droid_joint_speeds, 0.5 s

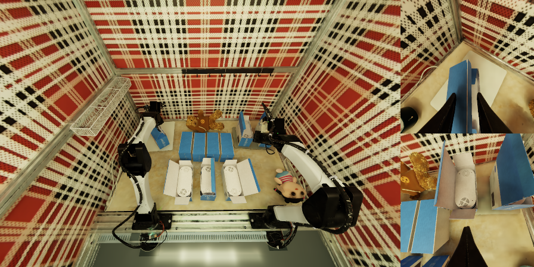R joints 1 83 70 -34 -1 10, 407 -292 207, 68 4 -74, -10 -99 -14, 0. L joints 0 124 115 -45 -24 -30, 554 381 179, 54 41 -74, 60 -80 0, 36. Camera -50 53 799, 63 0 -77, -1 -100 -1

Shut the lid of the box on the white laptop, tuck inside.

[0.00, 0.00, 0.00, 0.00, 0.00, 0.00, 1.00, -0.03, 0.13, 0.00, 0.02, 0.05, -0.05, 0.85]
